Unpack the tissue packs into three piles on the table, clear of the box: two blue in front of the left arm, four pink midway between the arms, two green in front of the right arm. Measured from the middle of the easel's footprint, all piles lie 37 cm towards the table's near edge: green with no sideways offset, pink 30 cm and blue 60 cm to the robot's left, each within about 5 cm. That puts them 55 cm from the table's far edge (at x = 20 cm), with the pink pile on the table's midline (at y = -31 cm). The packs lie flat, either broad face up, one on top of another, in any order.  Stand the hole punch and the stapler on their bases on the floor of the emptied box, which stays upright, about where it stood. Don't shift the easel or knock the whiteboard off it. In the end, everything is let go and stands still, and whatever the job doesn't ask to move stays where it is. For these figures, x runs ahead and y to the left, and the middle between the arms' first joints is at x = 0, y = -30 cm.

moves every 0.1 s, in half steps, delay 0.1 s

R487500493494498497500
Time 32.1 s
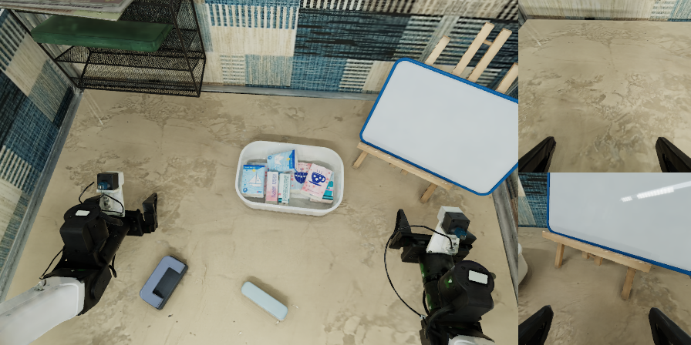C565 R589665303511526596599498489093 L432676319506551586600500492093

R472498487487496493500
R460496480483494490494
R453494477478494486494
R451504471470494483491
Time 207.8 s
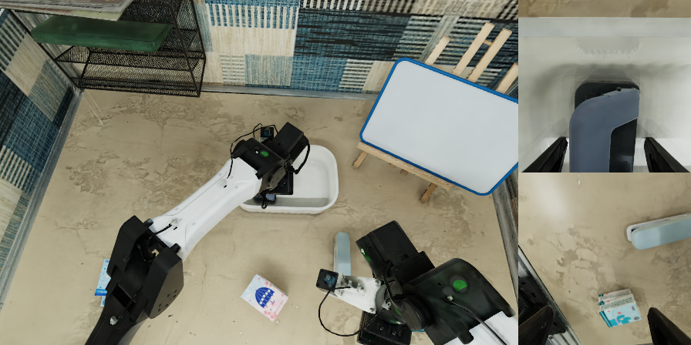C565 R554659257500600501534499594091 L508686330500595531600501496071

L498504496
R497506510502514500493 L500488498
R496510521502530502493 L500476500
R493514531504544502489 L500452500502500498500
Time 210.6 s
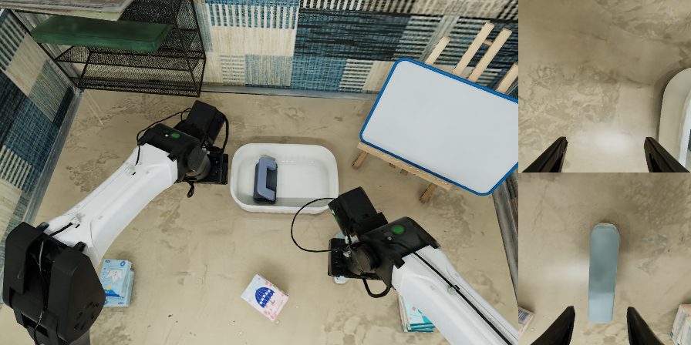C565 R548675279500600508600501491051 L471674332498595530600504496071

R501490526510506499500 L490484505503500492500
R501490524510504499500 L490488505503500494500
R500490522510504499500 L492488505501500494500
R502494516506502499500 L495486507503502494500
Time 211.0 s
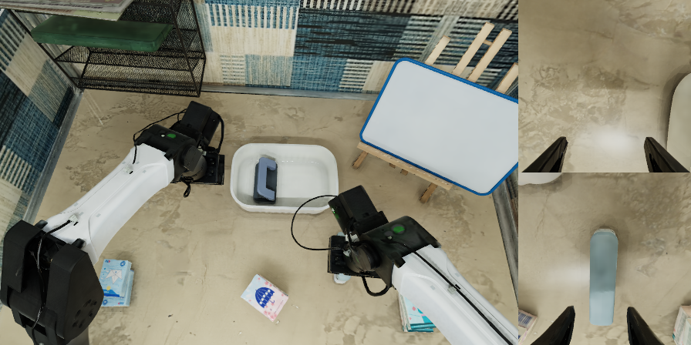C565 R548674281501599511599501489051 L469676332498596529600504496071

R503496508 L495486507503502492500
R500498504 L496486504503500492500
L500482504503500492500
L504478504503500494500
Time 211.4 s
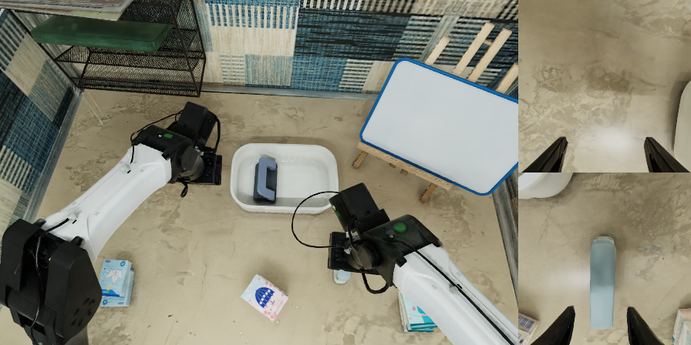C565 R548673283501599513599501488051 L468677332498596528600504496071

L506476503503500494500
L506476503503500494500
L506476503503500494500
L504476504503500494500
L505478506503500494500
L503478506504500496500
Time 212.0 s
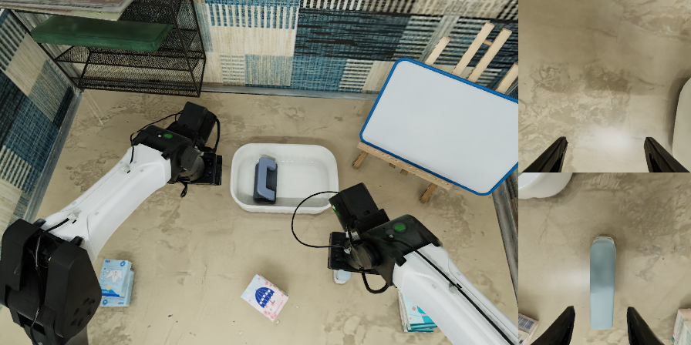C565 R548673283501599513599501488051 L468677332499596528600502495071

L501480506
L500488502
L498496500
hold
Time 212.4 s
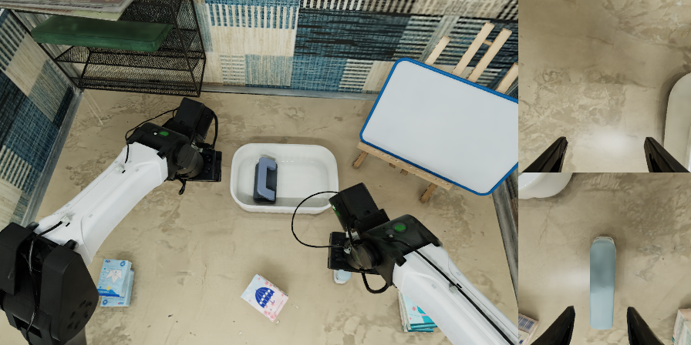C565 R548673283501599513599501488051 L469674333501595530600500495071

L498504498
L500504500
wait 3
L500504500
L500504500
L500504500
L500504500
L500504500
L500504500
L500504500
R500522504 L500504500
R501538508
R501542506
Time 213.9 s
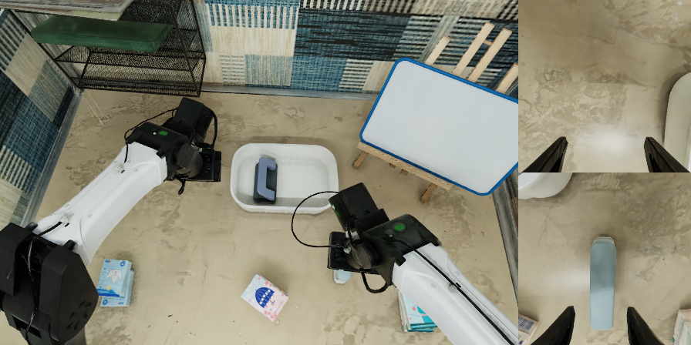C565 R548675283501599513599501488051 L468674333501595530600500495071

R502546502
R504542500 L500504500
R504540502
R504538500
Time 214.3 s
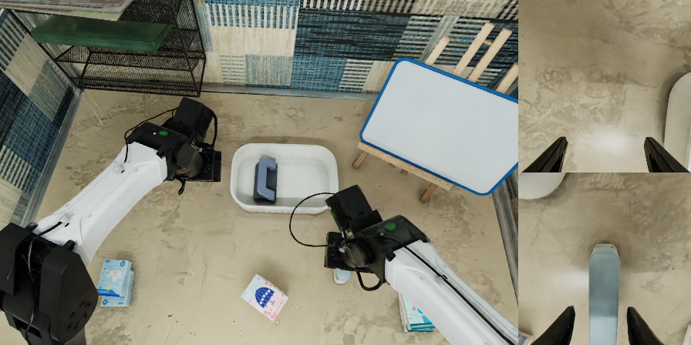C565 R548680284501599513599500488051 L468674333501595530600500495071

R504534500
R502530498
R504530498
R504530496
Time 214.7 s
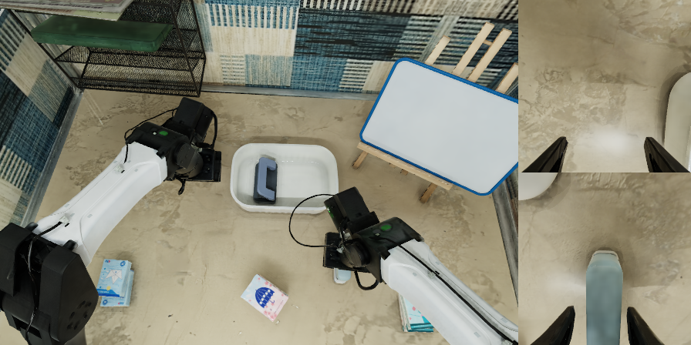C565 R548683285501599513599501488051 L468674333501595530600500495071

R503530494
R505524493
R505518493
R505514491
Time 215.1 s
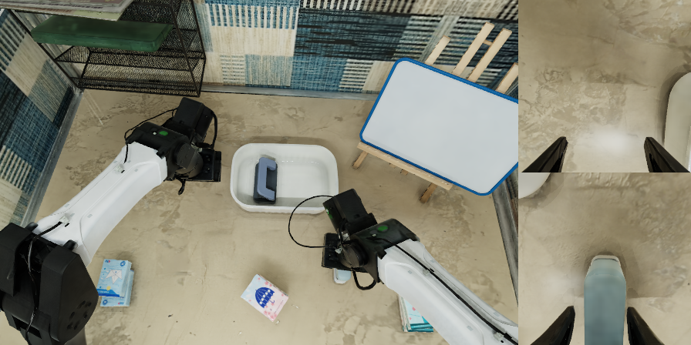C565 R548685285501599514599501488051 L468674333501595530600500495071

R505512491
R505512489
R505514489
R505512491
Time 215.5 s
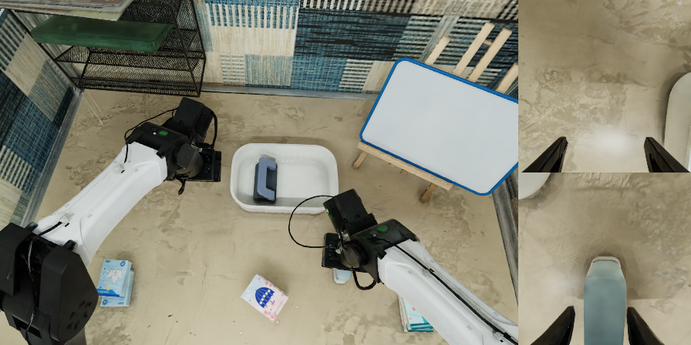C565 R548686285501599513599501488051 L468674333501595530600501495071

R504506496
hold
hold
hold
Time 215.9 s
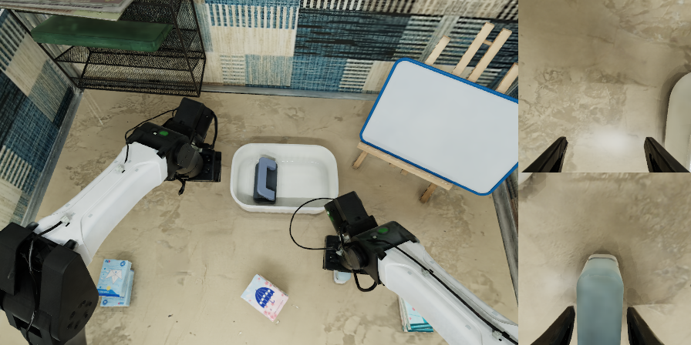C565 R548687284501599513599501488051 L468674332501596530600501495071

hold
R500500498500500500460
R500500498500500500460
R500500500502500500468
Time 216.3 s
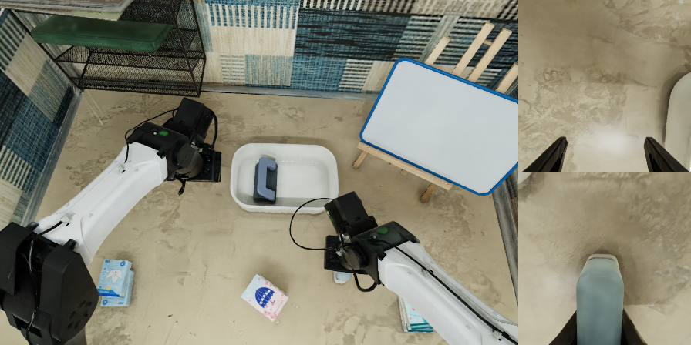C565 R548687284501599513599501489027 L468674332501596530600501495071

R500500500502500500474
R500500500500500500474
R500500498500500500474
R500488500
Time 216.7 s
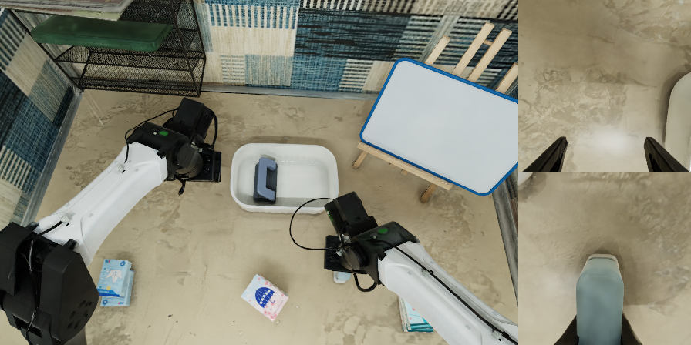C565 R548687284501599513599501489027 L468674333501595530600501495071

R500476500
R498454504
R497432508504500500490
R493408525506498501490
R488392539510496503490
R483392552512494503490
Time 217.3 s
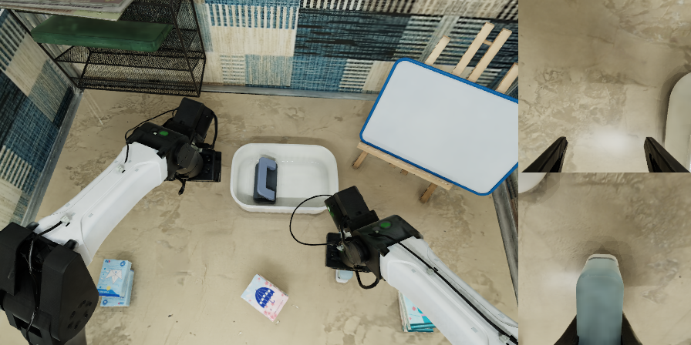C565 R548682285502599511599500489027 L468674333501595530600501495071

R482402554510494503490
R482420556506494501490
R482438558502494500490
R480454562500494498490
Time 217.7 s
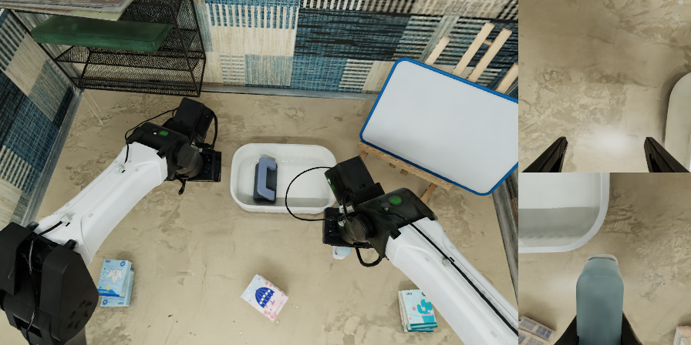C565 R544667297499598519600503492027 L468674333501595530600501495071

R481458564500494500490
R479460567502494500490
R479462567504494502490
R480468562
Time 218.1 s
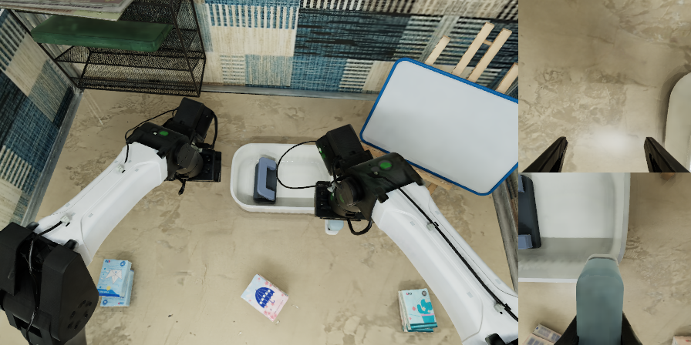C565 R540662308498598520600503495027 L468674333501595530600501495071

R482474558
R484478554
R485482552
R487492548
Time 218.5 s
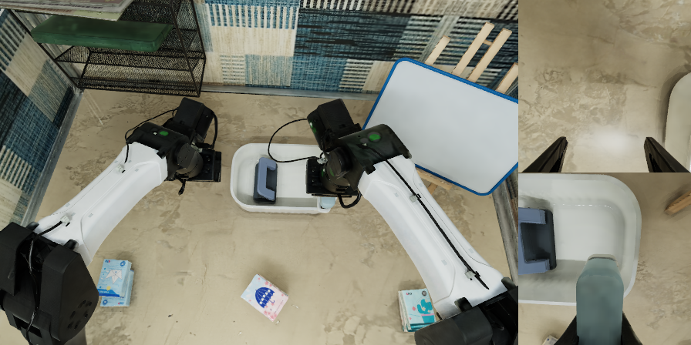C565 R536661319497598520600503496027 L468674333501595530600501495071

R487500546
R486514542
R486522542
R493534525492500497490
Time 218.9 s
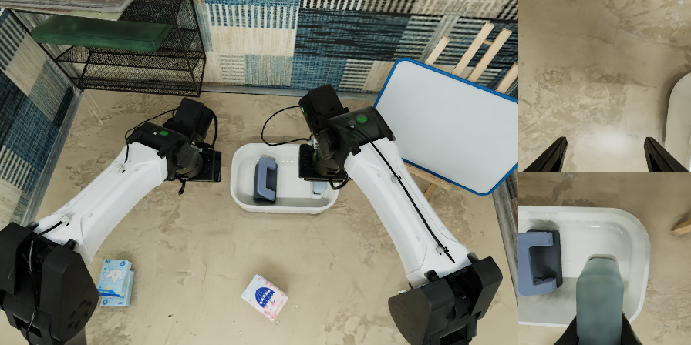C565 R534664326498598520600503496027 L468674333501595530600501495071

R497540512485502494490
R502546502487502495490
R506548495492502497490
R507546491
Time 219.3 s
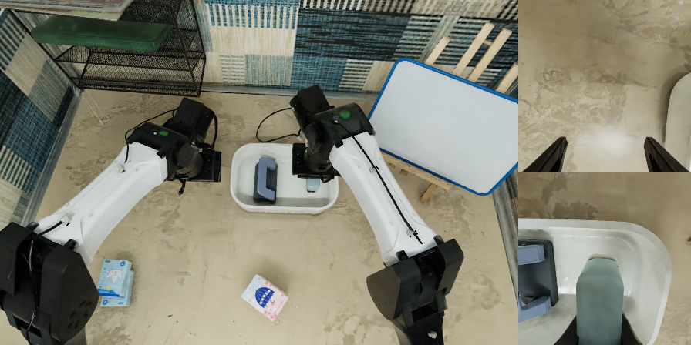C565 R533675327501599511600499496027 L468674333501595530600501495071

R501530506
R496498521515502505490
R493482527519502506490
R495476527517502506490
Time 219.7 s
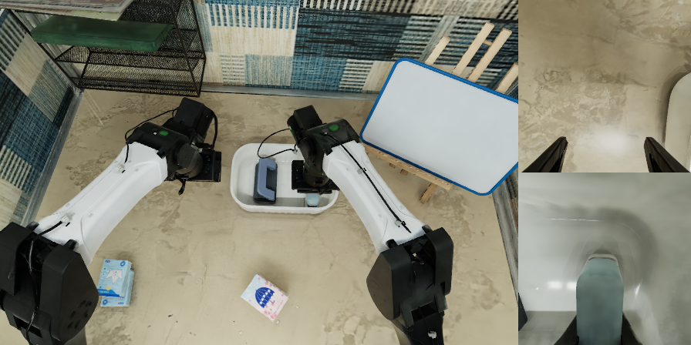C565 R534686325503600507600497496027 L468674333501595530600501495071

R496478521515502506490
R498480518513502505490
R497484514510502503490
R497490512508502503490
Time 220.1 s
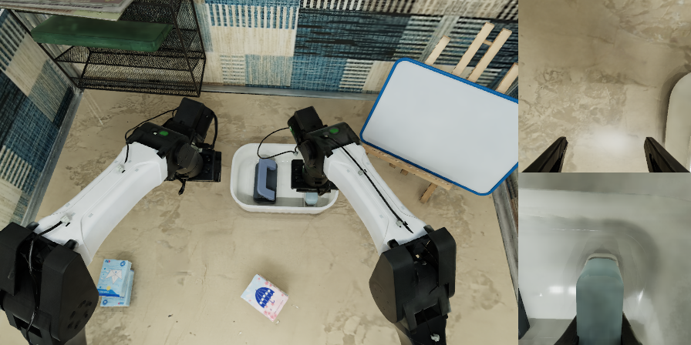C565 R533686327502599510600499496027 L468674333501595530600501495071

R499494510506502503490
R501496508506502501490
R501500506
R501500506
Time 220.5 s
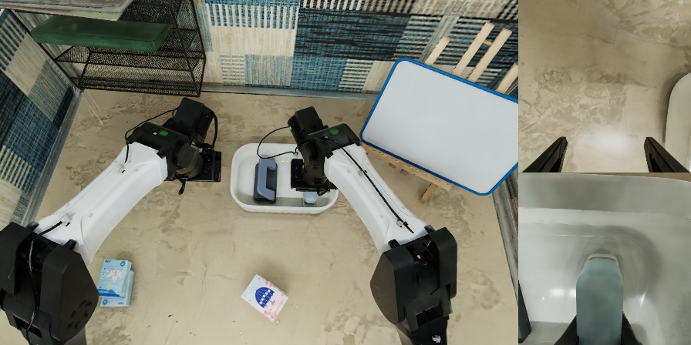C565 R533686327501599512600500496027 L468674333501595530600501495071

R502498504
R502498504
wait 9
R502498502500500500518
R502498502500500500518
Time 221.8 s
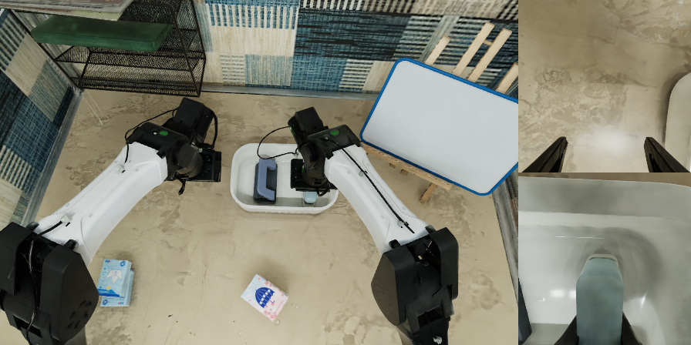C565 R533686328500599513600500496027 L468674333501595530600501495071

R502498502500500500516
hold
R496498498
R496498496
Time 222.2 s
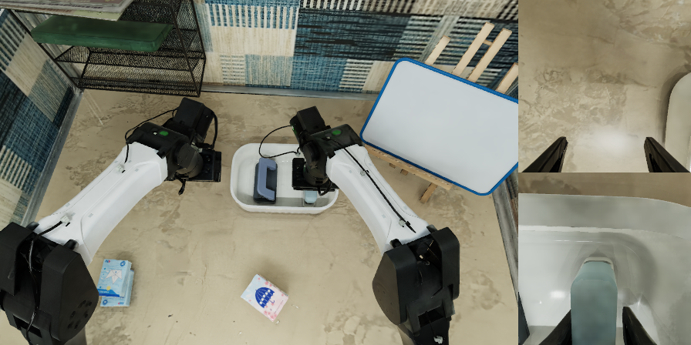C565 R534686328501599514600500495043 L468674333501595530600501495071

R496486498
R498476498
R498456500
R500444498
R502434496
R503432490
